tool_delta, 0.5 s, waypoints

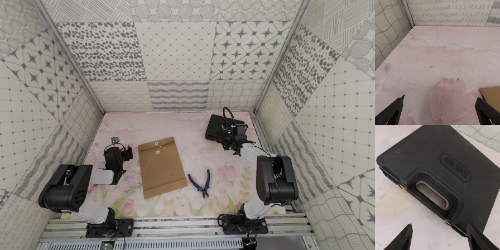R 246 776 534, -2 73 68, 92 -25 30, 72. L -389 791 479, -27 42 86, 96 11 25, 93. Camera 874, 0 77 64, 100 0 0

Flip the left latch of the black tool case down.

R506492501538468455483
